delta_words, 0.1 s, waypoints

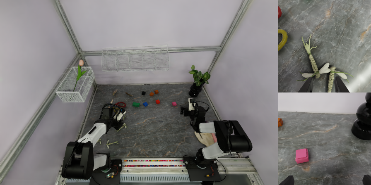R 360 788 525, -3 38 93, 100 -1 4, 94. L -171 815 410, 35 82 46, 78 2 -63, 32. Camera 880, -3 75 66, 100 4 0

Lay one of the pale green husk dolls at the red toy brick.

L right 2 down 11 near 9 tipaway 4 cw 8 tipright 1 close 1
